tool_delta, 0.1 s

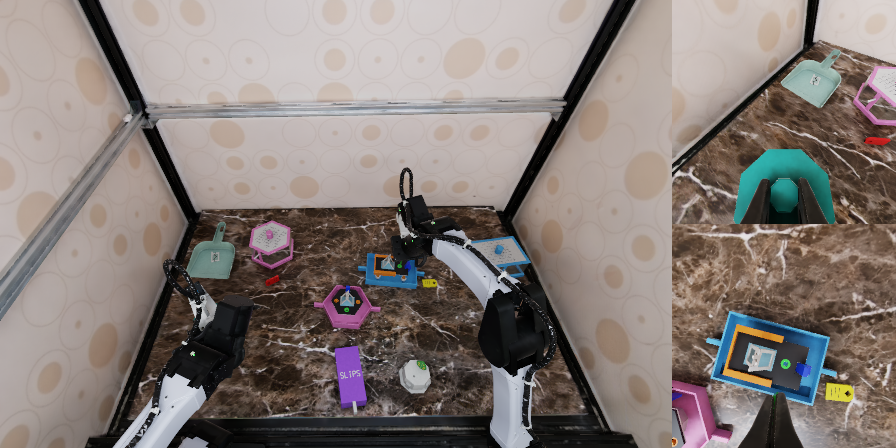R 185 768 593, -9 88 47, 99 2 15, 2. L -297 715 371, -51 50 69, 81 1 59, 18. Camera 907, -1 74 67, 100 1 0

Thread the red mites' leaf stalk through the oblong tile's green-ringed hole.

R507507518499503501498 L500500500500500500482
